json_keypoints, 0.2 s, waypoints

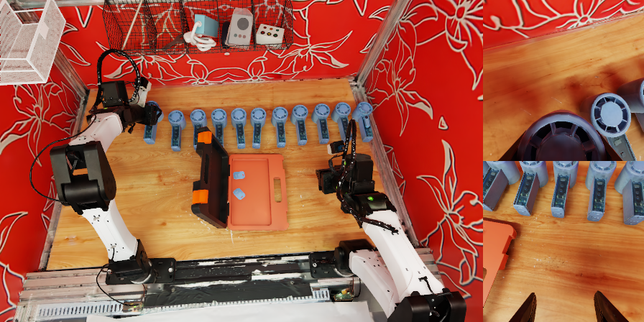R 265 -273 109, 71 12 -70, 17 -99 0, 55. L 521 306 106, 65 -26 -71, -32 -94 5, 58. Camera -103 5 888, 47 -1 -88, -3 -100 0
{"right": {"points": [180.1, -287.0, 192.4, 258.7, -235.7, 108.9, 271.3, -309.3, 108.8]}, "left": {"points": [442.7, 337.9, 191.0, 508.5, 269.5, 107.8, 533.9, 343.5, 103.9]}}

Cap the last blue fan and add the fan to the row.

{"right": {"points": [177.9, -288.3, 191.5, 254.7, -235.4, 107.4, 268.4, -308.2, 106.7]}, "left": {"points": [450.2, 349.4, 181.6, 529.1, 311.5, 97.3, 538.7, 348.8, 98.4]}}
